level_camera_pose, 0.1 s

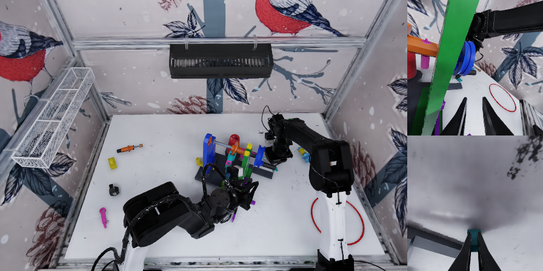R 303 858 568, 0 100 1, 98 0 18, 12. L 169 735 406, 76 6 64, 60 -44 -67, 26. Camera 876, 0 76 65, 100 0 0
R576715392500600501598500518012 L542684352576506564560456433026

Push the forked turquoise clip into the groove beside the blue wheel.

R576714392499600502598500519006 L542684352576506564560456433025
